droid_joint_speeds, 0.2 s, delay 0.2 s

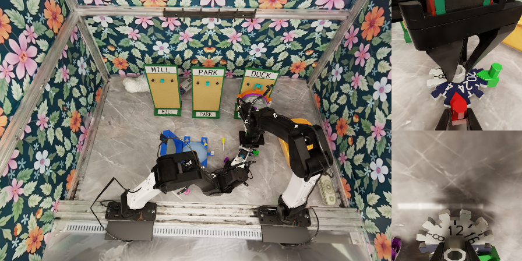R joints 24 103 67 -55 1 23, 288 -181 53, -1 -1 -100, 1 -100 1, 21. L joints -76 128 59 44 -43 -18, 236 -155 45, 82 -47 -32, -50 -87 -2, 16. Camera -187 37 990, 51 2 -86, 3 -100 0

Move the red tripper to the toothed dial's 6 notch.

[-0.02, 0.00, 0.02, 0.01, 0.02, 0.01, 0.89, -0.01, -0.05, 0.02, -0.22, 0.06, -0.08, 0.89]
